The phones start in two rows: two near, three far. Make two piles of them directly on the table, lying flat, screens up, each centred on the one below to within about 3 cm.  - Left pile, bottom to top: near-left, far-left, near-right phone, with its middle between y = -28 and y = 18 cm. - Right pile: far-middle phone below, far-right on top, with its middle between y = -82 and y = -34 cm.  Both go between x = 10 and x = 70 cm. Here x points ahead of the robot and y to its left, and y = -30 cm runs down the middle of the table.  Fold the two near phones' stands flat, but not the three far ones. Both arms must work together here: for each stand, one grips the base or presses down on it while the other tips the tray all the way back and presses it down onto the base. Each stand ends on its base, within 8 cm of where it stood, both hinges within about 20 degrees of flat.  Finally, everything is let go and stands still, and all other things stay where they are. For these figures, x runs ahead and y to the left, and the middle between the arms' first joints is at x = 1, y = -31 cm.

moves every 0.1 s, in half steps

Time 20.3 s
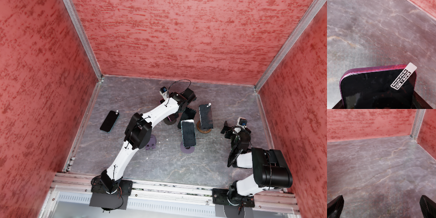C557 R605718367525527593597500474095 L509715396467575557581492558071

L486466521496500502490
L491446517
L497436510
L479434490493512507490
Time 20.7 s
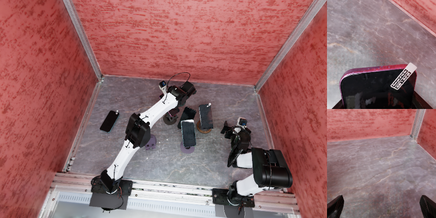C557 R605718367525527593597500474095 L509707400469576558581488558071

L460432479485522509490
L433452474481530510490
L412446481486530503490
L405446488492530497490
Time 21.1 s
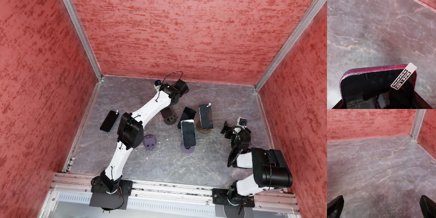C557 R605718367525527593597500474095 L497704394471582549588502548071

L446448505501524492490
L461470511503526490490
L459492510501530492490
L440506499495532494490
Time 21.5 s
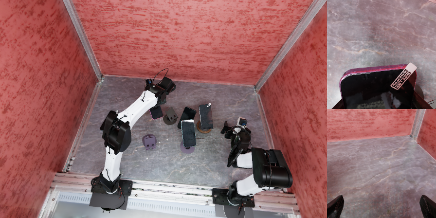C557 R605718367525527593597500474095 L486703391478586546593503538071

L455488510501524494490
L455478518507524489490
L457484516507528489490
L444500505501534490490
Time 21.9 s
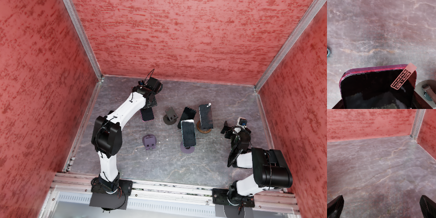C557 R605718367525527593597500474095 L475706390485589543596503528071

L457490512503526492490
L459492516505528492490
L459496516505530492490
L447506509501534492490
